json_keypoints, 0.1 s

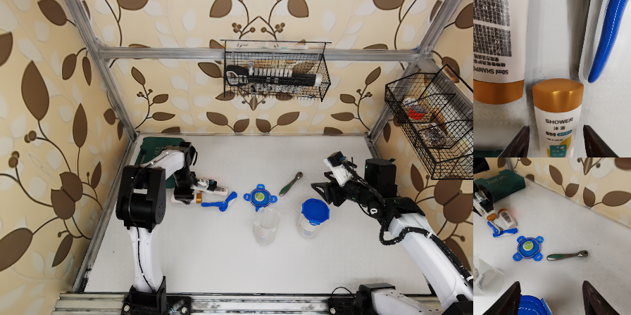R 320 -193 230, 66 55 -51, 64 -77 1, 61. L 385 259 29, 1 0 -100, -100 0 -1, 56. Camera -134 67 885, 64 1 -77, 1 -100 0
{"right": {"points": [241.0, -258.6, 291.2, 294.3, -161.6, 229.6, 346.2, -223.6, 230.0]}, "left": {"points": [384.3, 259.3, 149.3, 347.1, 259.4, 29.0, 423.3, 259.5, 29.6]}}

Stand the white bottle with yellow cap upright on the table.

{"right": {"points": [241.0, -258.6, 291.2, 294.4, -161.8, 229.7, 346.1, -223.4, 230.1]}, "left": {"points": [385.1, 259.1, 135.2, 347.1, 258.8, 15.1, 423.6, 260.1, 15.3]}}
